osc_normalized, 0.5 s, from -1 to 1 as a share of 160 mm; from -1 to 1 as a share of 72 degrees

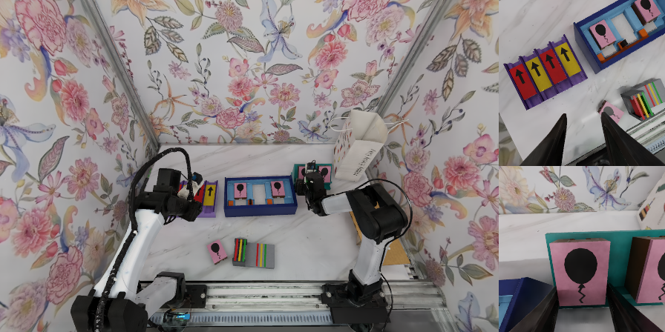R 458 -202 58, 86 -1 -52, -1 -100 -1, 63. L 249 253 190, 43 -22 -88, -45 -89 0, 49. Camera -135 57 881, 64 0 -77, -1 -100 0

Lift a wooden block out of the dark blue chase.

[-0.214, 0.000, 0.536, 0.003, 0.016, 0.002, -0.37, 0.000, 0.000, 0.000, 0.000, 0.000, 0.000, -0.07]
